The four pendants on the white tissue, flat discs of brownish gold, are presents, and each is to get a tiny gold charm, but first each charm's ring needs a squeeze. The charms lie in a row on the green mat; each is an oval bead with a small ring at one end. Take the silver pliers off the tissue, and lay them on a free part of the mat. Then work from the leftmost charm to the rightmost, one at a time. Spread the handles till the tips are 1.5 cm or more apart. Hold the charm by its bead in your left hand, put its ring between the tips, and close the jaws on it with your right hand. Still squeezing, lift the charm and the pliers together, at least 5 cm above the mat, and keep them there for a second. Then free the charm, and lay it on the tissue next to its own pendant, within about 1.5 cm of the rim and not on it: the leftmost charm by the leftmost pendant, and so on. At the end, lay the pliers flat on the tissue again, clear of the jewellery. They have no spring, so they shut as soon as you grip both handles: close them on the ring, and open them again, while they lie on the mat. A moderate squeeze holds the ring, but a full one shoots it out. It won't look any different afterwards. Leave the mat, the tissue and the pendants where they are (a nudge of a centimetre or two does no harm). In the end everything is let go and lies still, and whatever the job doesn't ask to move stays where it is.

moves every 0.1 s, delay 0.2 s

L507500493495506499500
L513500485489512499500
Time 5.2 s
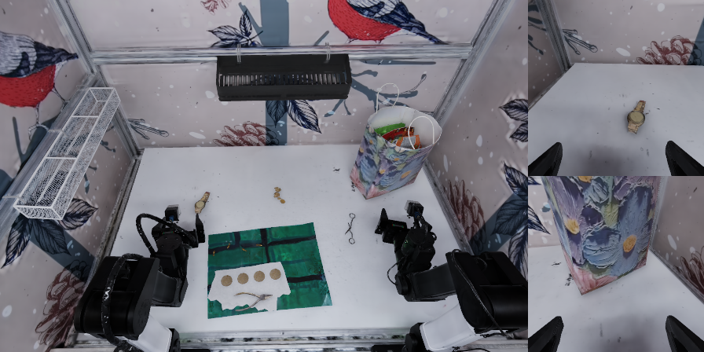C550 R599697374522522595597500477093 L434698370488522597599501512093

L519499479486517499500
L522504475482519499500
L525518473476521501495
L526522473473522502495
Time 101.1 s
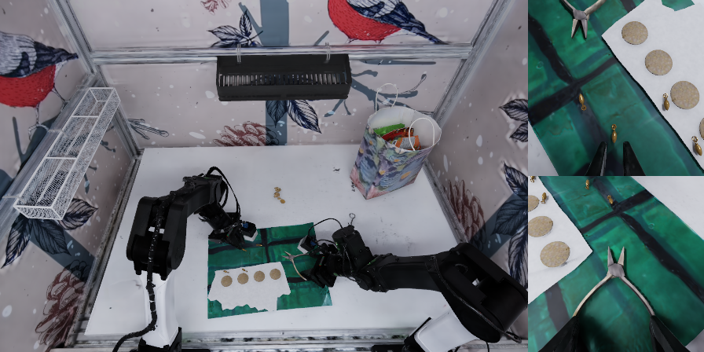C550 R528720344438571533548501588064 L477716360550582472455497411016

L503511496
L503510496
L503509496
L503509496
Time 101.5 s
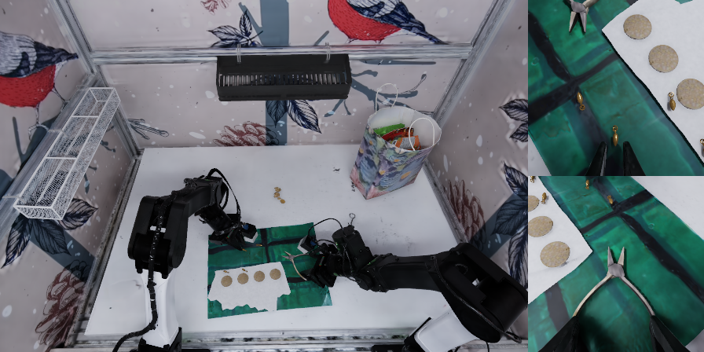C550 R528720344438571533548501588064 L478718360550582473455497411016

L503508496
L503507495
L503506495
L503506495
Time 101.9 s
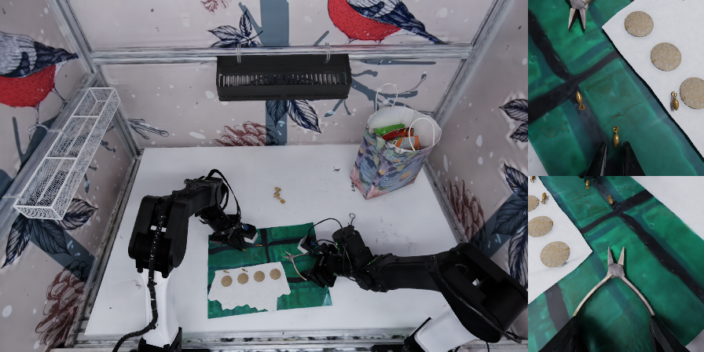C550 R528720344438571533548501588064 L478718360550582473455498411016

L503505495
L503504496
L503502498
L502501499
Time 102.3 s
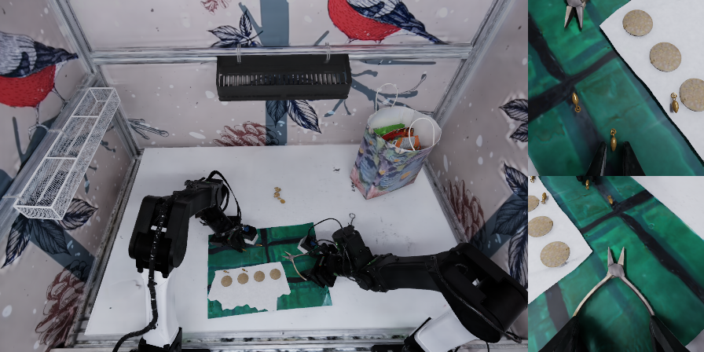C550 R528720344438571533548501588064 L478720359550582472456496410016

hold
hold
hold
R500494501501500500492 L501501500501500499494
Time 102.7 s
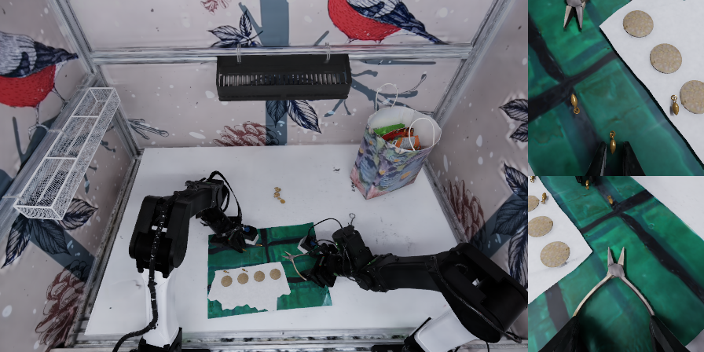C550 R528720344438571533548501588062 L478720359550582472456496410015

R501488500500500500492 L501501500501500500494
R501483500 L500501499500500500491
R501482499 L499501498500500500494
R502489497 L498499496
R503495496497500497500 L497497495
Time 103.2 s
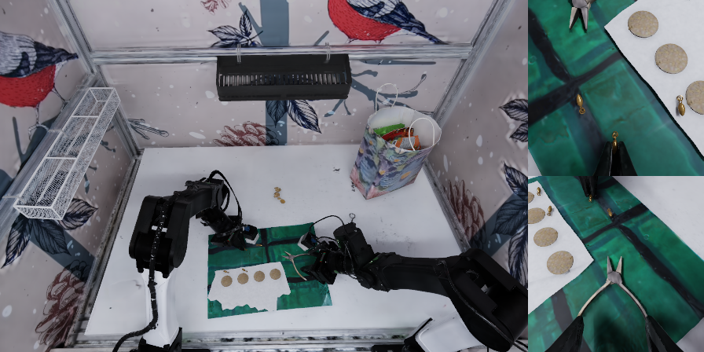C550 R528713345436569535548500588056 L479720360551582474457499410004

R503501495497500497500 L499488495498502501500
R503503496497500498500 L501479495498503501500
R503504497498501498518 L505471495498505501500
R502505497498503498518 L508464499500505501500
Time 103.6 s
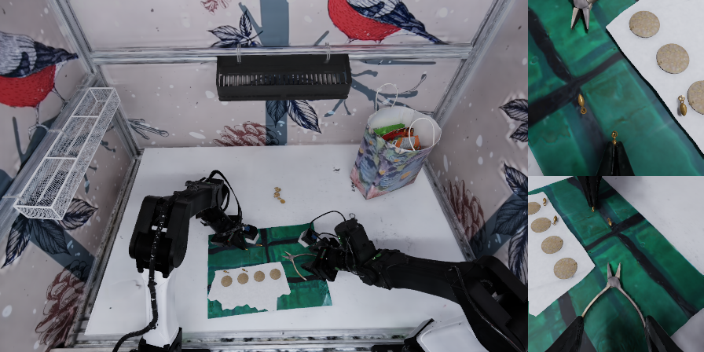C550 R528711344437570534548500588056 L479719359551581472456497410004

R501505497499503499528 L520470501500503498500
R501506497499503499519 L531479499499501496500
R501506497499503499510 L537485499497499494500
R501510497 L542490501497497492500
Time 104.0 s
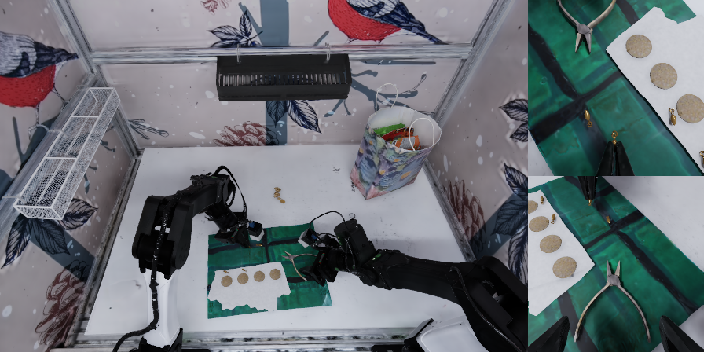C550 R528711345438570535550501586091 L486714358550581469452496412004

R502513497 L540494506497495492500
R502516497 L536497508498495492500
R503518496 L532496510499495492500
R503518495 L523493511500496493500
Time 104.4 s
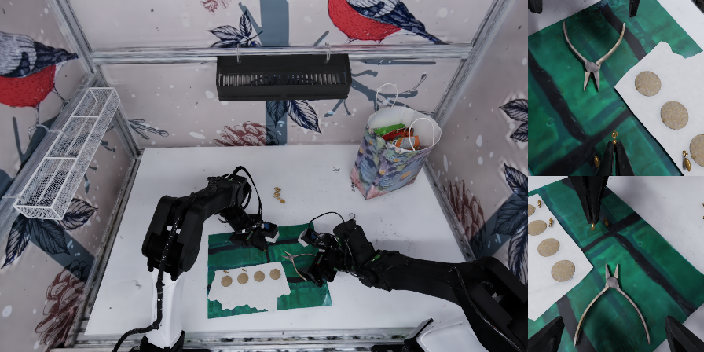C550 R528711345438569537551500586092 L496715357553577466453494412004

R503519495 L518495510501498494500
R503520495 L514497509502500495500
R503522495 L513499507502501496500
R503520494 L511499506502501497500
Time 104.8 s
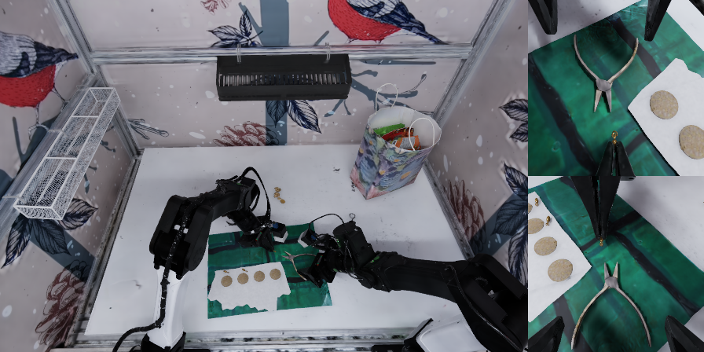C550 R528714345438569537552500586092 L502717357556575465454494411004

R503517495 L510499507502501497500
R503515495 L509498507502501497500
R503516495 L508499507502501496500
R503516494498500498500 L507497507502501496500
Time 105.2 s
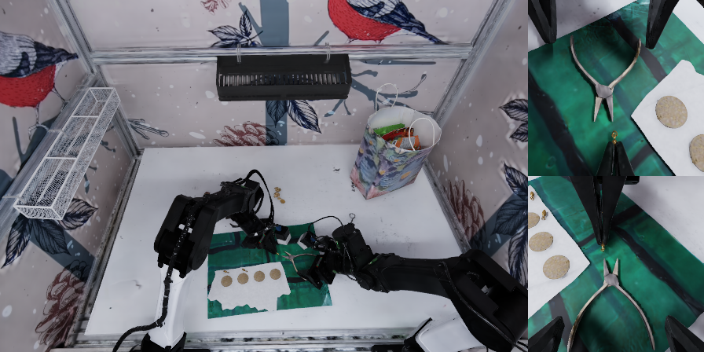C550 R527715345438569538552500586092 L503720356556575464453493412004

R503517494498500498500 L506496507502501497500
R504516494498500498500 L505496507502501497500
R504515494497500498500 L505496507502501498500
R503514494497500498500 L504496506503501498500
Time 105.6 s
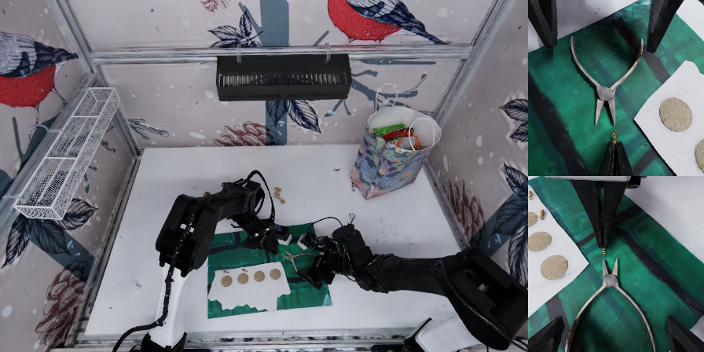C550 R527716345438569538552500586092 L504720356557574464453494412004

R503513494497500498500 L504496506503501498500
R503513494497500498500 L503496505502501498500
R504513494497500497500 L502496505
R503512494498500498500 L501497503
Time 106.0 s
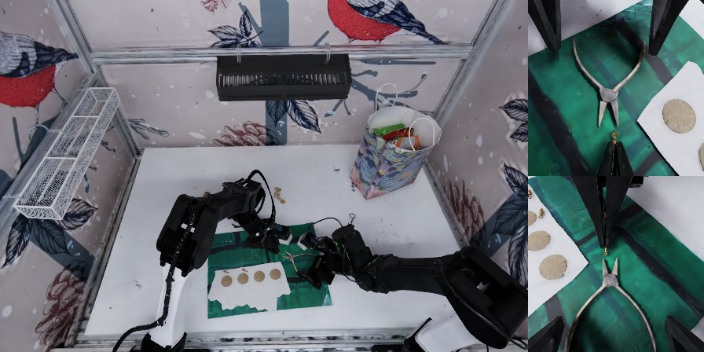C550 R527717345438569538552500585092 L505720357557574465452495412004

R502507496 L500497500
R501503498 L499498499
L499498499
L499498499
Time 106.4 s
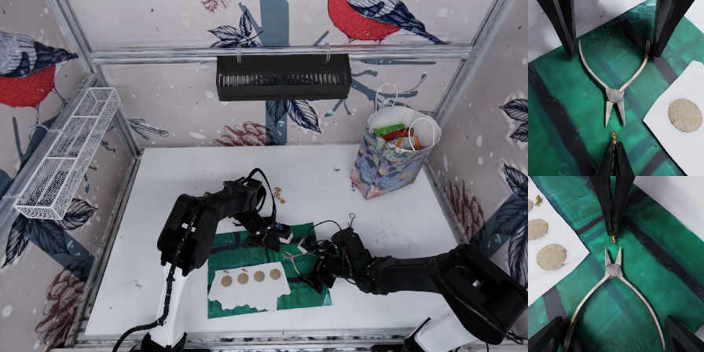C550 R528720344439571536552501585092 L505719358557574465451497413004

L499498499
L499499499
hold
hold
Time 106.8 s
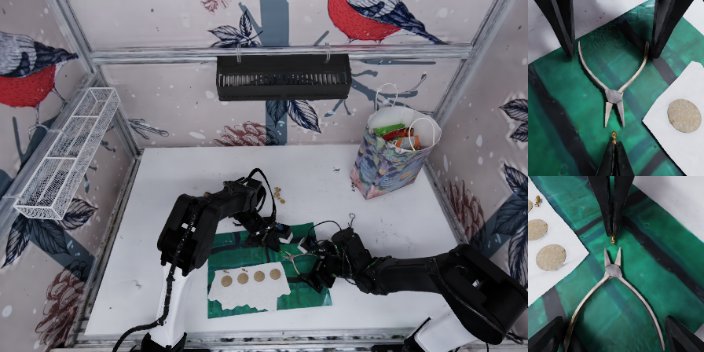C550 R528720344439570537552501585092 L505719358558574465451496413004

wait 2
R500501500 L502500500503499504500
L503501500505499508500
L502501501505499508500
L502501501505499507500
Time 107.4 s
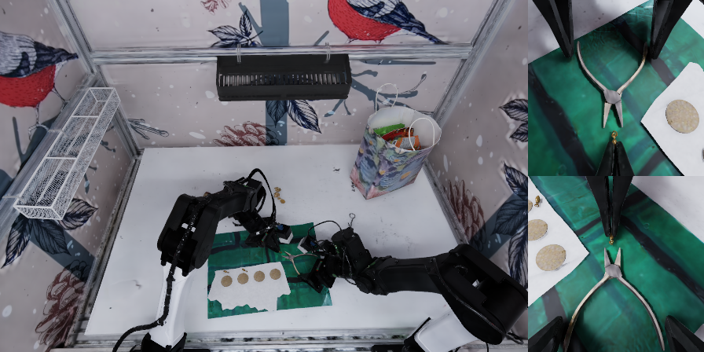C550 R528720344439570537552500585092 L506720357556575464451495413004

R500502499 L499499504505498505500
L498499505505498504500
L498499505505499504500
L498499505505499504500
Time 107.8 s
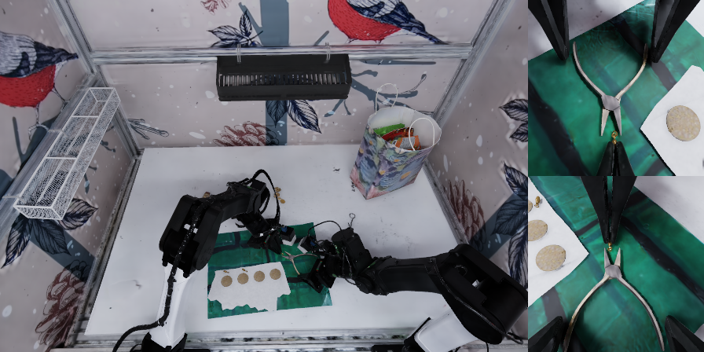C550 R528720344439570537552501585092 L507720357555576464452494413004

R500500500500500500493 L498500505505499504500
R500500500500500500493 L498500505505499503500
R500500500500500500489 L498500504504499502500
R500500500500500500492 L498500502
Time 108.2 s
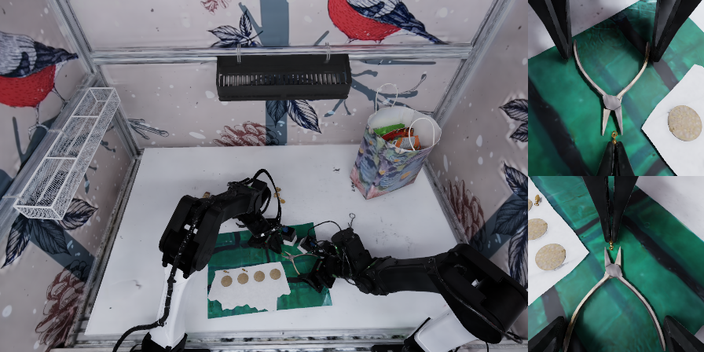C550 R528720344439570537552500585084 L506720357552579467452496412004

R500500500500500500488 L499501500
R500500500499500500492
R500500500499500500489 L500501498
R500500500499500500493 L500502499
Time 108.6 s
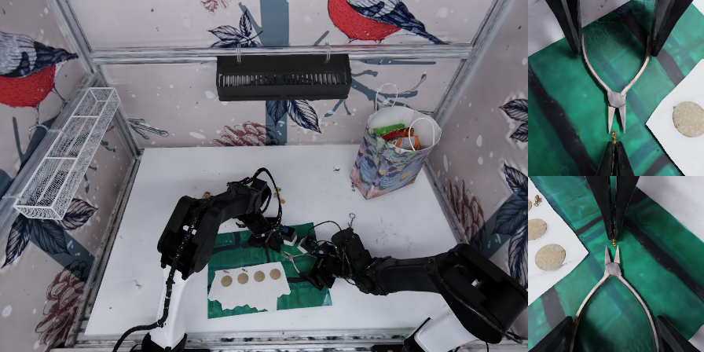C550 R528720344439570537552500585069 L506720358552580469453497412004

L500502499
L500502499
L500502499
L500501499
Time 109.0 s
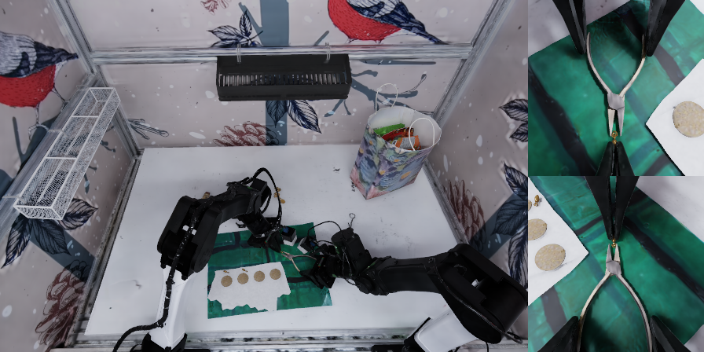C550 R528720344439570537552500585064 L506720358552580469453497412004

L500501499
hold
R499498501
R498498501
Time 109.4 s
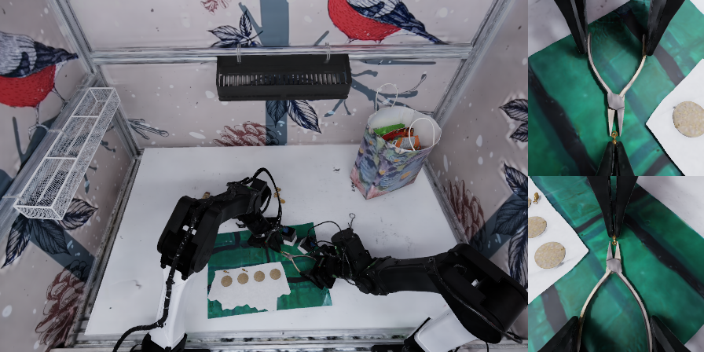C550 R529720344440571536552501585064 L506720358552580469453497412004

R498499501
R499499501
R499499501
hold
hold
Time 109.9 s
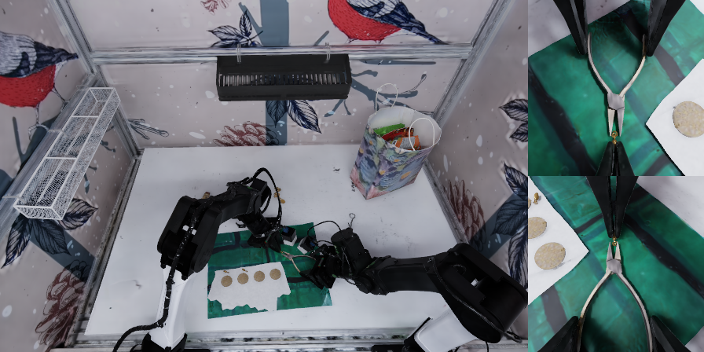C550 R528720344439571536552501585064 L506720358552580469453497412004

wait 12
R500499500501500500495
R500499500501500500495
hold
hold
hold
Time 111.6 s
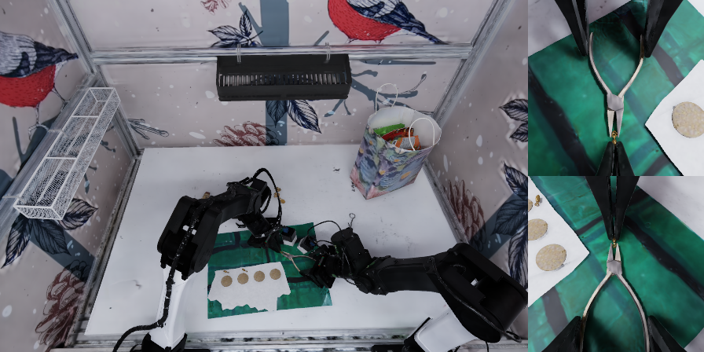C550 R528720344439571536552501585060 L506720358552580469453497412004

hold
R501500500500500499494
R501500500500500499494
R501500500500500499495
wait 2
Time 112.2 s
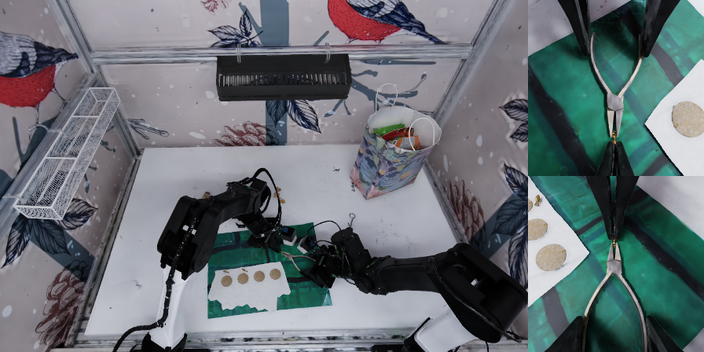C550 R528720344439571536552501585056 L506720358552579469453496412004

hold
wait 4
R501499500 L500499500
R500497500 L500497499
R500494500 L500494500
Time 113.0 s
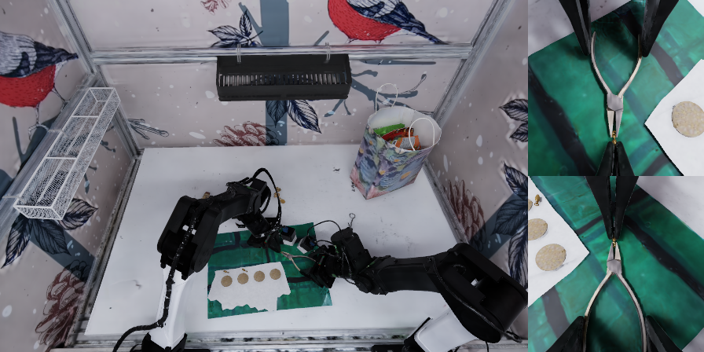C550 R528720344439571536552501585055 L506720358552579469453496412004

R500490500 L500490500
R499485501 L499485501
R498480502 L498480502
R497475504 L497473503
